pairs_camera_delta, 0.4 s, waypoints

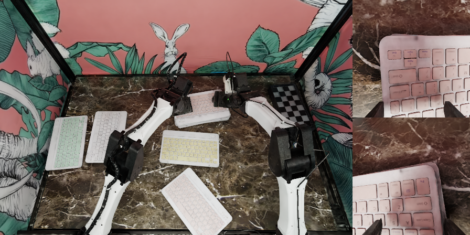R 201 -79 967, -26 -7 96, 96 5 26, 66. L 17 -38 947, 14 7 99, 97 -23 -12, 66. Camera 865, -2 -48 -88

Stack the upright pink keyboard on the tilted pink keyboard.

R: position x=+41 y=-19 z=-5 rotation rx=+2.0 ry=+2.5 rz=+1.3 grip=-1 | L: position x=-19 y=-2 z=-13 rotation rx=+0.4 ry=+2.5 rz=+0.2 grip=-1
